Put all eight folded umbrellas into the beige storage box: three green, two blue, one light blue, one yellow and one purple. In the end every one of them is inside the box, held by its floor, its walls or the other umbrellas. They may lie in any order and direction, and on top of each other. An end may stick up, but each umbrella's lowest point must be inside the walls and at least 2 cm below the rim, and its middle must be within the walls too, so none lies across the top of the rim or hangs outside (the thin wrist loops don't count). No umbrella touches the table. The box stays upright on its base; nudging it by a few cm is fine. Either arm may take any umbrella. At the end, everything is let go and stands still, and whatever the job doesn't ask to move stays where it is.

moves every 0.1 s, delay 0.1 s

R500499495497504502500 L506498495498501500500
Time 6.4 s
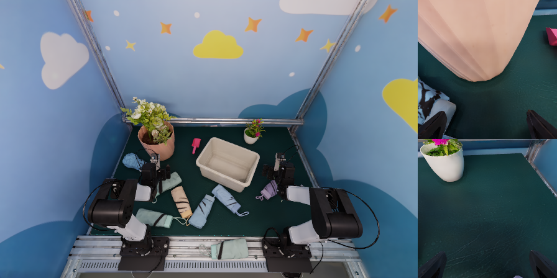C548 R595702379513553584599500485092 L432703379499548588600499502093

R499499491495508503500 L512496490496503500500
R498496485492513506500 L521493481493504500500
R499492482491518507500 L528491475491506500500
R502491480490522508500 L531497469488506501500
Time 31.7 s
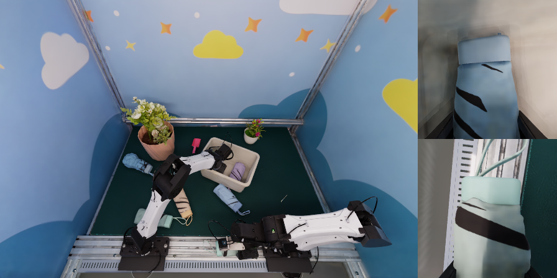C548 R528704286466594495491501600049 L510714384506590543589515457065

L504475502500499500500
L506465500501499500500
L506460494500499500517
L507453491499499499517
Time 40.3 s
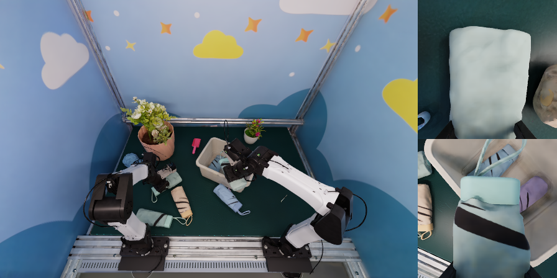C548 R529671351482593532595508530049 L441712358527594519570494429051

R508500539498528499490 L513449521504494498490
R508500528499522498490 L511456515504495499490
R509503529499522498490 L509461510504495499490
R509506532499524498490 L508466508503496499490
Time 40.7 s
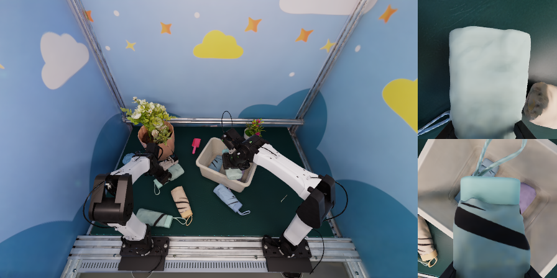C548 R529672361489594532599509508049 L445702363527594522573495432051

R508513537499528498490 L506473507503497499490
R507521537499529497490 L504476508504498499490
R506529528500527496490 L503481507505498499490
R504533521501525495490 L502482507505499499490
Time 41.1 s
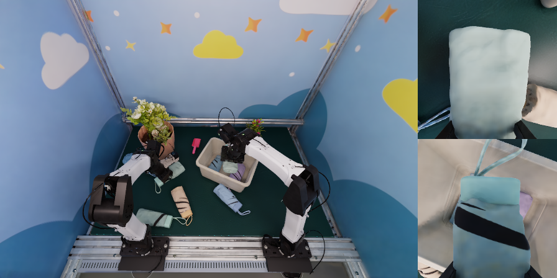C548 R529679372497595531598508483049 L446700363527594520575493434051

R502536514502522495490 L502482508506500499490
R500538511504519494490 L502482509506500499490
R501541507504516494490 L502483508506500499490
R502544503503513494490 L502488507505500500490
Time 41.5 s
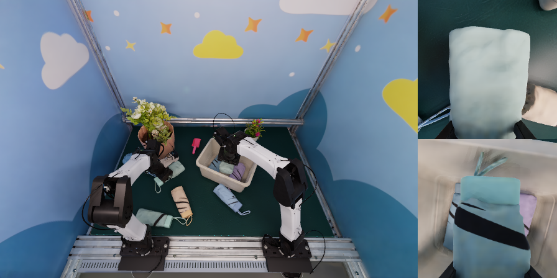C548 R528691375506595531593506465049 L446697364527593523575495434051

R502543501502510494490 L502495503
R502541502502509495490
R503539502502507495490
R504539500502506495490
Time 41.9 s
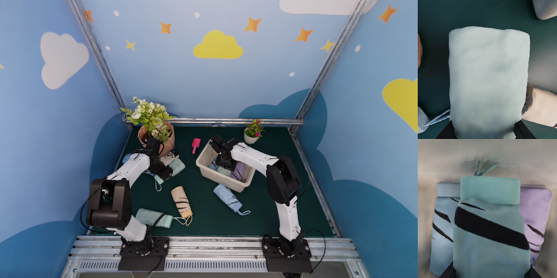C548 R528704375509595529590504458049 L446695365527593525575496434050

R505538499501505495490
R505536499501504495490
R504530499501504495490
R505524498501503495490
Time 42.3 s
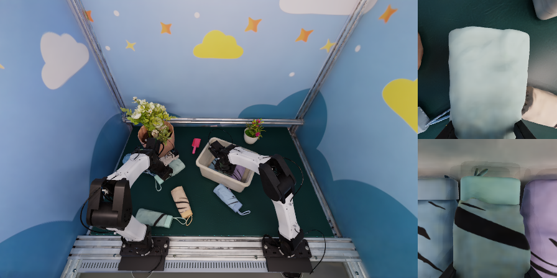C548 R527715376511595528589503454049 L446695365527593526575496434050

R505517497501502495490
R506513495501502495490
R506511494501502495490
R506510493500501494490
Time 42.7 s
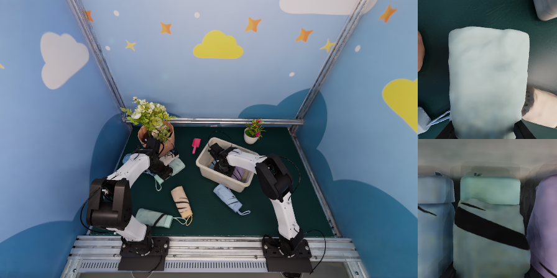C548 R527718376510595529588505453049 L446695365527593526575497434050

R507508493500501494516
R507506493500501494516
R507505494500501494515
R508504493499501494500
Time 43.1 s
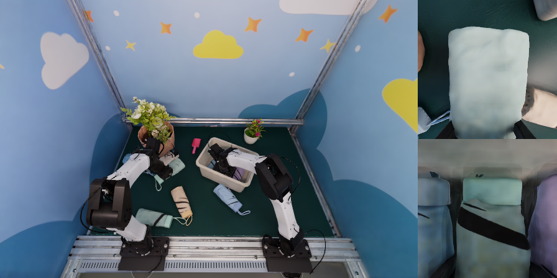C548 R527718376510595530588505453063 L446695365527593526575497434050

R508495493499501494500
R509485494500501494500
R510471493501500494500
R511457493502499494500
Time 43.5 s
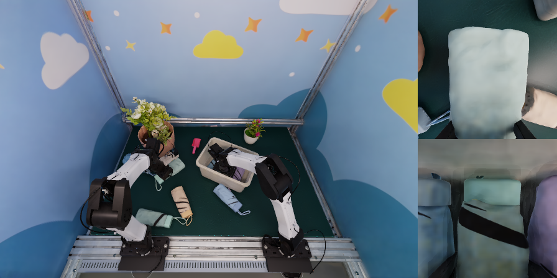C548 R527718376511595530588505453063 L446695365527593526575497434050

R511459493502499495500
R513454491503497495520
R517455488502495494520
R519457486501494493511
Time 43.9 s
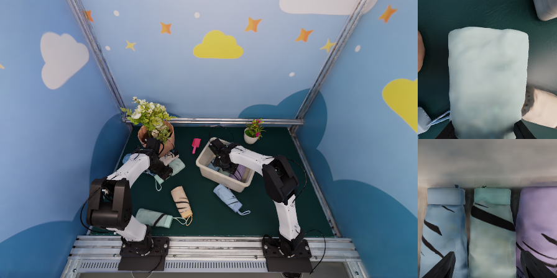C548 R528705376509594533589508454083 L446695365527593526575497434050

R520455482502492493500
R520454479503489493500
R521455475503488493500
R523460469502486492500
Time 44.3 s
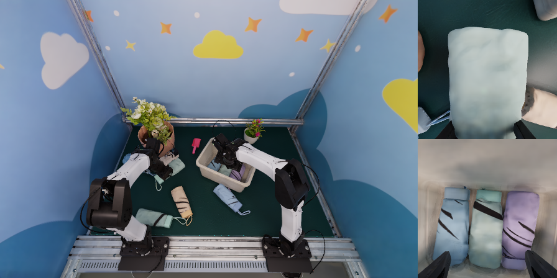C548 R530690374505592538592511462083 L446695365527593526575497434050

R523467463502485490500
R522473461501484489500
R521476459502483489500
R522477459503483490500
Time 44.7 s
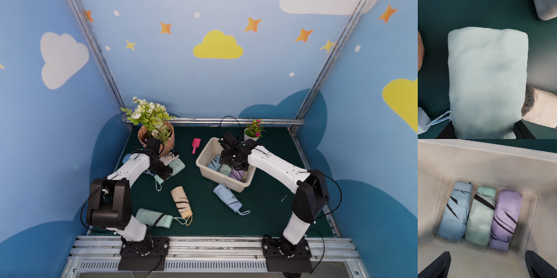C548 R534680366501590543596511474083 L446696365527593526575497434050

R520486467502487491500
R521490466502487491500
R523494464502486491500
R526499457503484491500
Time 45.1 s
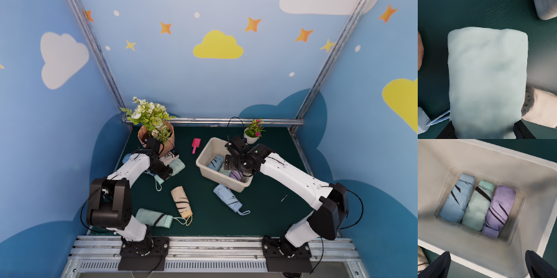C548 R538673356497588547599509490083 L446696365527593526575497434050

R526499455504482493500
R524505457505481494500
R521513460505481495500
R516523463505480495500
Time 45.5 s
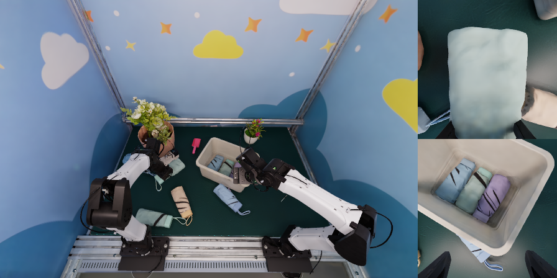C548 R546672343490586551599507508083 L446696365527593526575497434050

R511529466505479496500
R503535471505477498500
R497537476505477499500
R489539482506476500500
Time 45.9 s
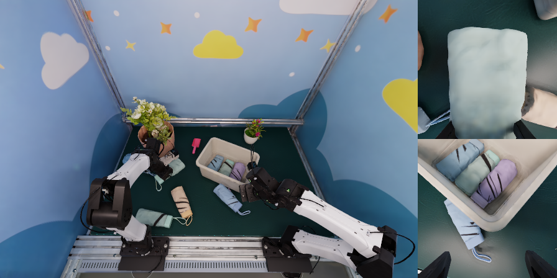C548 R549682334480584551596505528083 L446696365527593526575497434050

R483539486506476501500
R485526492505482501500
R483521496505483502500
R482517499506484502500
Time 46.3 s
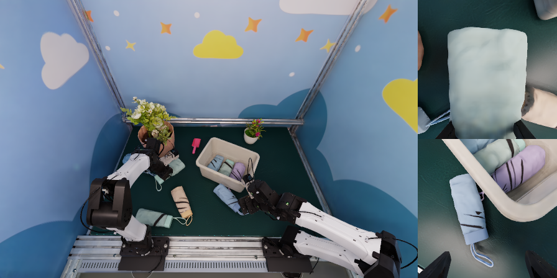C548 R546692331470582549589505546083 L446696365527593526575497434050

R483522497505484501500
R487518497504487501500
R487514498503489501500
R489513499503490501500
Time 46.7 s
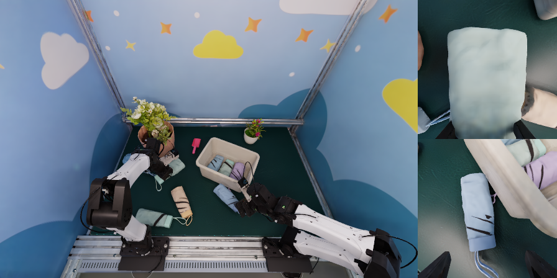C548 R542697331464580548583504555083 L446696365527593526575497434050

R491514499503491500500
R493514498502492499500
R493513498502493499500
R494512498502493499500
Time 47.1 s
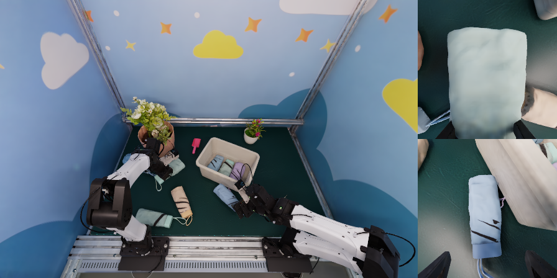C548 R539700332458578547578504562083 L446696365527593526575497434050

R495514498501493499500
R496512498501494499500
R498510497500495499500
R500508497
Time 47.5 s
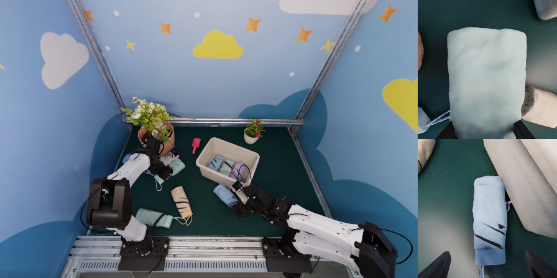C548 R536702332456577546574503567083 L446696365527593526575497434050

R502507497
R503508497
R504509497
R504507497
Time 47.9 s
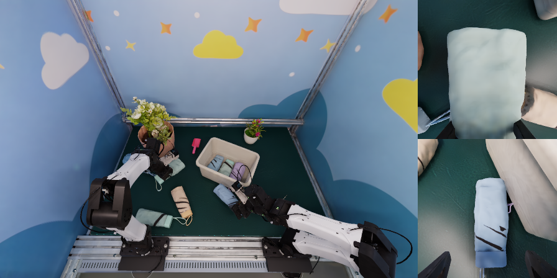C548 R536702332455577546574503567083 L446696365527593526575497434050

R503504498
R501502500
hold
hold
hold
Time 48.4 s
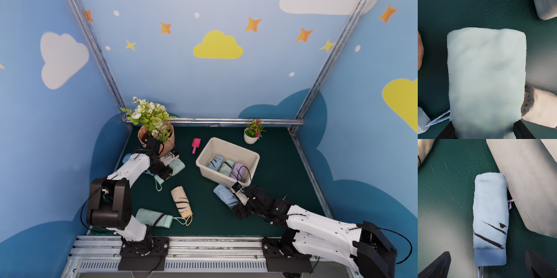C548 R537704332456578545574502568083 L446696365527593526575497434050

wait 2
R498506498501500500500 L505491504500499498490
R497511497 L511482507500498497490
R495518498502500500500 L518470513501496496490
R493519502 L524459518503495494490
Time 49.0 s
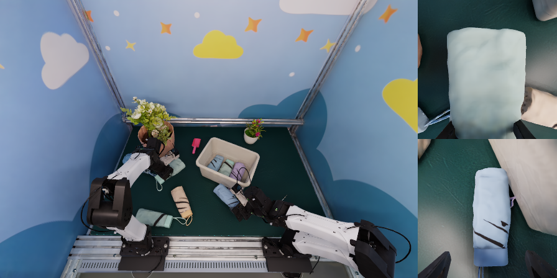C548 R537708330456579544573502569083 L448693366527593525576495435050

R492516506504501502500 L523458517503495494490
R491511510503502503500 L525461514501494494490
R490507513503502504500 L527464512499494494490
R490506514503502503500 L529466511499494494490
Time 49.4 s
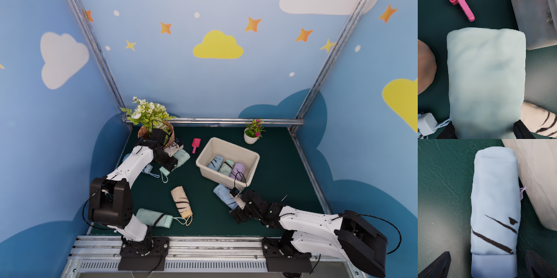C548 R536715331458579544573501569083 L456681372531591529578494437050

R491505512502501503500 L531467510500495494490
R491504510501500503500 L533468509500495495490
R493501508501500503500 L525476507500495496490
R494500504501500503500 L527479507500495497490
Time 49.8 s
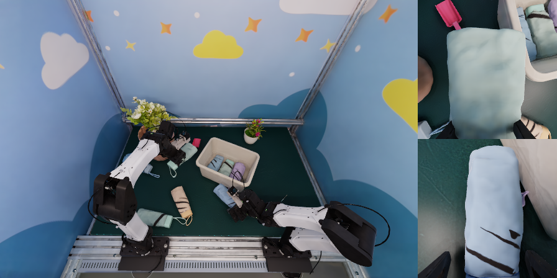C548 R535718334458579544574501568083 L466674374534589530578491439050

R496499502 L529481506499495498490
R498500501501499502492 L536480508500496498490
R500502500500500501492 L541480509501496498490
R501501501500500500489 L541483507501496498490
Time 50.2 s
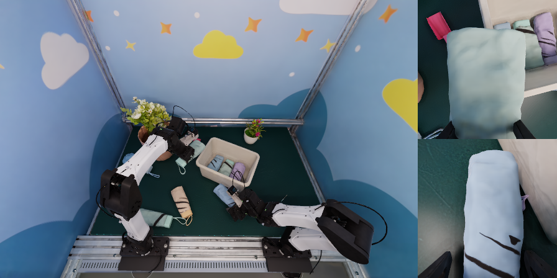C548 R534718334456578545574502568078 L477670375536589529579488440050

R501500501500500500493 L540485507501495498490
R501500502500500500460 L540488507501495498490
R501500502500499500460 L540489507501495498490
R500500501500499500460 L541490507501495499490
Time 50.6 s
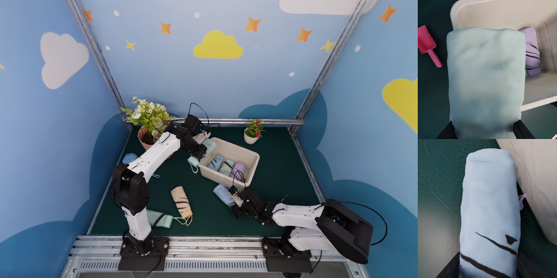C548 R535718335456578545574502568046 L493668376537589527579485440050

R499500500500499500460 L541491507502496499490
R496495499501499500460 L541493506502496499490
R494490498501499500460 L541495505502495498490
R492483496501498500490 L540497505502495498490
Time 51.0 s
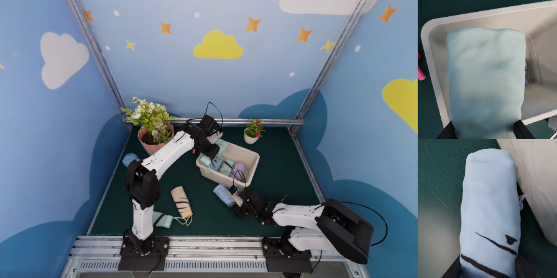C548 R535718335456578545573502568046 L508668376537589526579484441050

R490476494501497501490 L541498505502495498490
R487467493502496502490 L540501503502495498490
R483459494504496503490 L540503502502495498490
R480452496505496504490 L537508499502495499490
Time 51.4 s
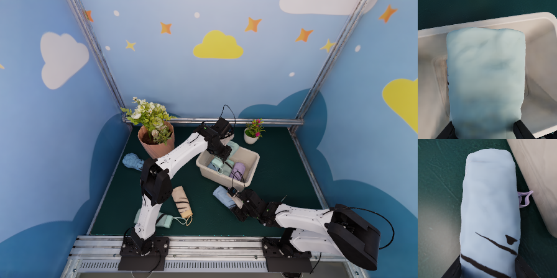C548 R534714331456579542569501572046 L521672374538589525579483442050

R480449497505496504490 L536511498502494499490
R485455500504497504490 L530517497501494500490
R488462501503498503490 L527521497501494499490
R492473502503499503490 L522524501500493499490
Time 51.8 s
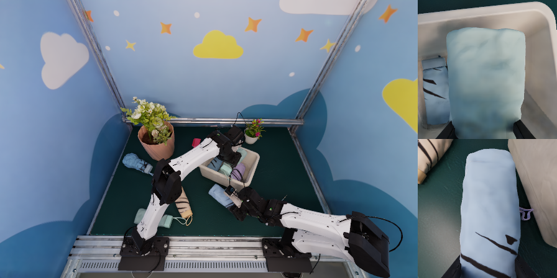C548 R530704329452578541566501575046 L530679370535591522581482443050

R492479502503500503490 L518528503500493499490
R492481503503500504490 L514533505500493500490
R490480505504500505490 L511537505499493501490
R489478506505500506490 L510536505501493501490
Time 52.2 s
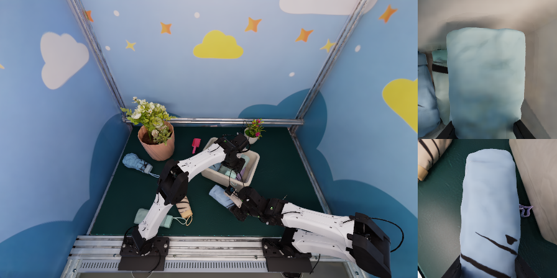C548 R531704328454580539565500576046 L535689368533592519583481448050

R488477507505500506490 L511533505502494500490
R489479507505501506490 L510529505503494500490
R492485506503501504490 L511527504504495499490
R497494503 L509523504504496499490
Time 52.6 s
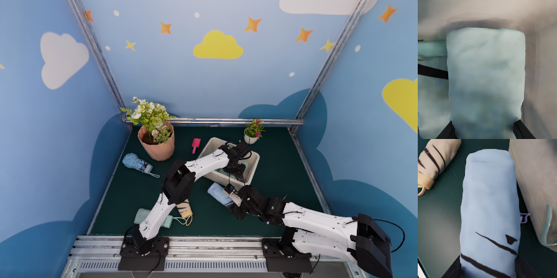C548 R528699329451577541565500576046 L537701367531593519586482452050

R499498502 L507519504504496499490
L505513504504497500490
L502513502503498500490
L500512502
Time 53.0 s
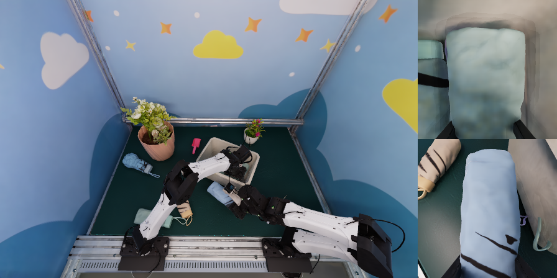C548 R528698330451576542565500576046 L539706367532592522587481453050

L498512501
L497509500500499502516
L496508499500499503516
L496506500500499503515
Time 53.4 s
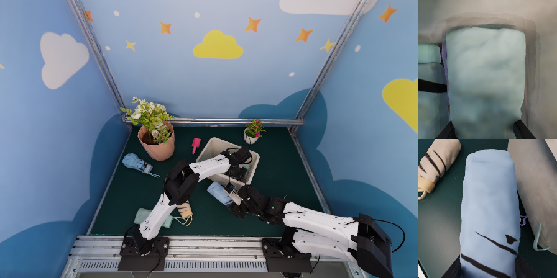C548 R528698330451576542565500576046 L540707367533591523586481453063

L496504500500499503500
L494495503500498503500
L493486506500497503500
L488473510500496504500
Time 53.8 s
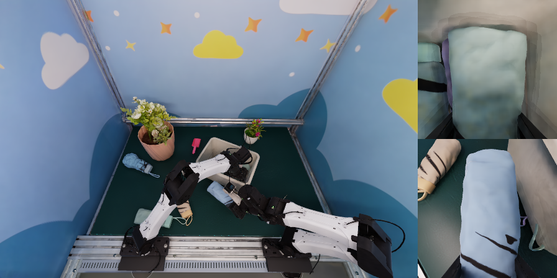C548 R528698330450576542565501576046 L540706367532592523586481453065

L484463513501495504500
L483472511500495504500
L473473509500493505528
L468469507500492506528
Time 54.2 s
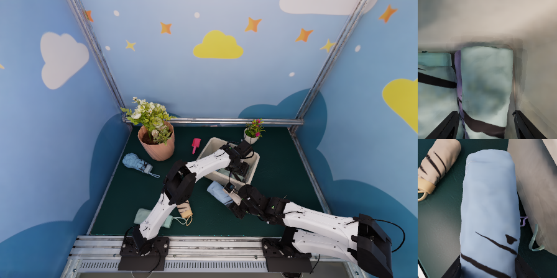C548 R528698330450576542565501576046 L539697369531592524588482455076

L467461506501491505516
L466448505503490503500
L463442502504489502500
L461443499504488502500
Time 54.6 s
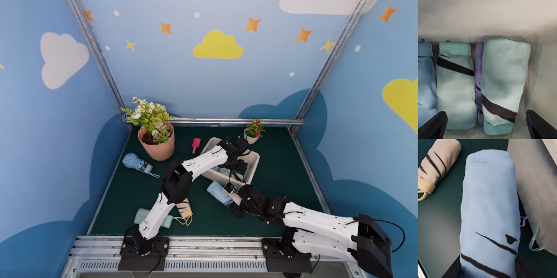C548 R528698330450576542565501576046 L531691369525594524591485462092

L459448496504487502500
L456454493503486503500
L459464493502488503500
L457470491502487504500
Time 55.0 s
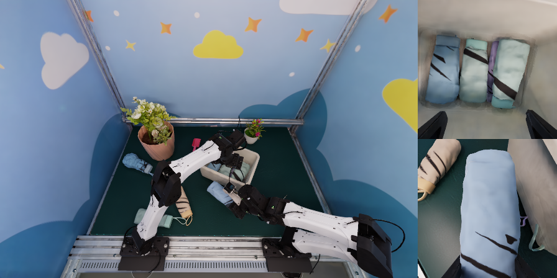C548 R528698330450576542565501576046 L524679368523593528594486470092

L455473489501486504500
L452477485501485504500
L450476484501484503500
L450482482501483502500
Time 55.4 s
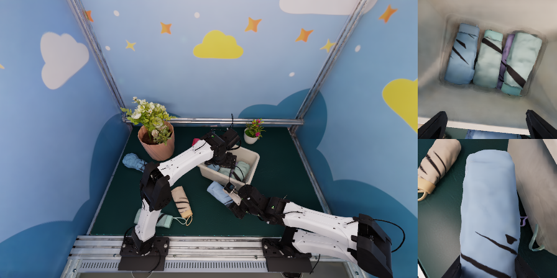C548 R528698330450576542565501576046 L514673363518594529597488480092

L451487481501483502500
L452495479501483502500
L455499480502483502500
L458503481502482502500
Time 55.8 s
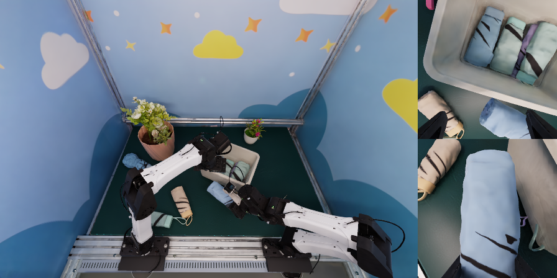C548 R528698330450576542565501576046 L499672354511595529599490496092

L462505482503482501500
L465510483504482501500
L466514482504483502500
L469516483504484502500
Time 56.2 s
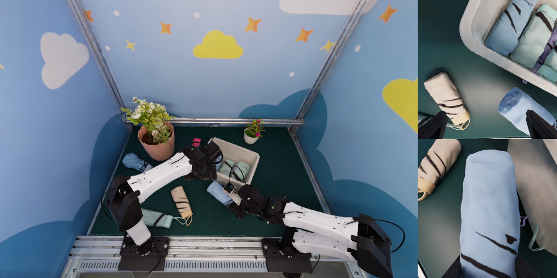C548 R528698330450576542565501576046 L489678346504596529599492511092

L472517483505484502500
L474518483505484502500
L474519483505484503500
L474519484505484503500
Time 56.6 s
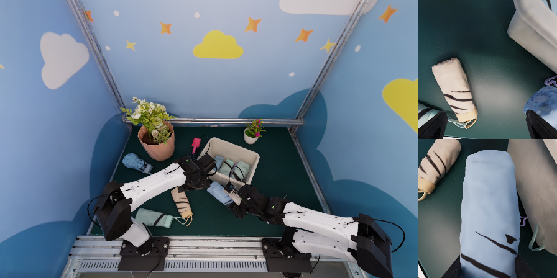C548 R528698330450576542565501576046 L482685340499596529597495523092

L474520483505485503500
L481511490505488502500
L482509492505489502500
L484507494505490502500
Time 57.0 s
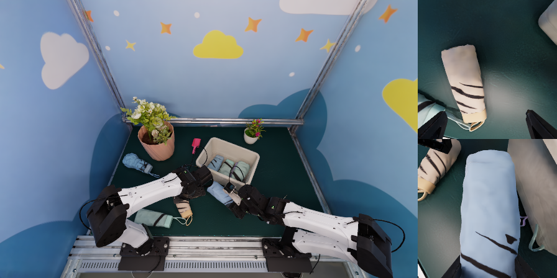C548 R528698330450576542565501576046 L476693334493595530593496535092

L481510491504491503500
L484506493504493503500
L486504495504493503500
L487502497504494503500
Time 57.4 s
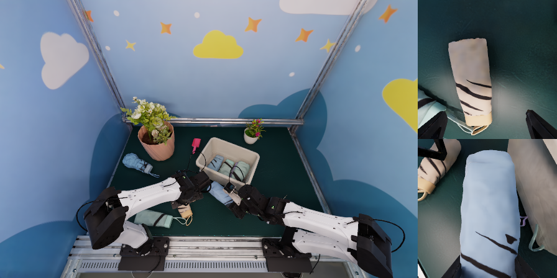C548 R528698330450576542565501576046 L473698331490595530591496541092

L486503496504494503500
L486502496504495503500
L487501497504496503500
L488501498503496503500
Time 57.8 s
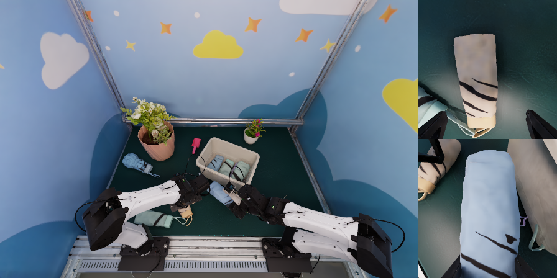C548 R528698330450576542565501576046 L472700329489595530589496545092

L488501497503496504500
L488501498503497504500
L489499499503498504500
L490497500503498503500
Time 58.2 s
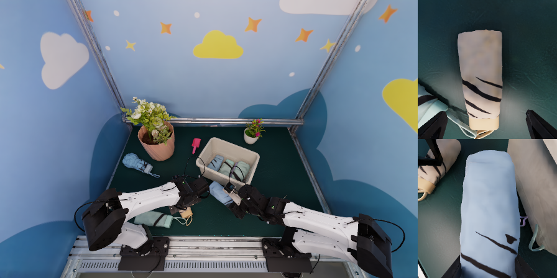C548 R528698330450576542565501576046 L471702328488595530588497547092

L491495501503498503500
L491495501503499503500
L491495501503499504500
L491496501503499504500
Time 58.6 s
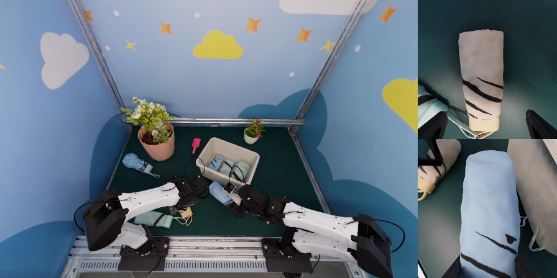C548 R528698330450576542565501576046 L470702328488594530588496548092

L491496500502499504500
L492498499501500503500
L494499498
L497500499
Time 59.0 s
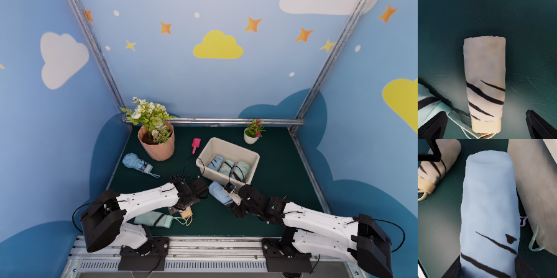C548 R528698330450576542565501576045 L469701328486593533587497548092

hold
hold
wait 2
R506493497500498500490 L501506502
R512486494500497500490 L501512505
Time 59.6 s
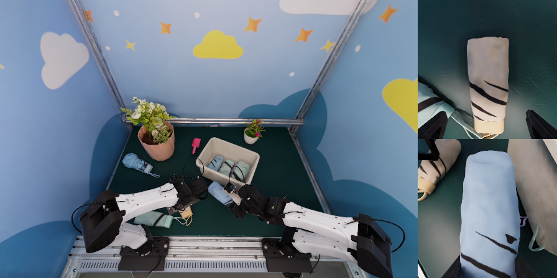C548 R528698330450576542565501576045 L468701328485593533587497548092

R519474491500494500490 L500520508
R524466490501493500490 L500526510
R523472489500493499490 L501522511
R521475492498492497490 L503520511
